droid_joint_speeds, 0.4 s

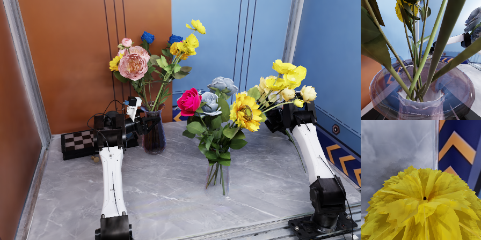R joints -8 153 137 -72 37 -1, 502 -477 30, -3 -59 -80, -13 -79 59, 2. L joints -3 150 97 80 72 -28, 547 120 160, 23 -96 14, -97 -23 1, 69. Camera -512 271 721, 85 -21 -48, -24 -97 0

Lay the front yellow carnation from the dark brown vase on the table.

[0.00, 0.00, -0.14, 0.14, -0.01, -0.02, 1.00, 0.00, 0.00, 0.00, 0.00, 0.00, 0.00, 0.42]
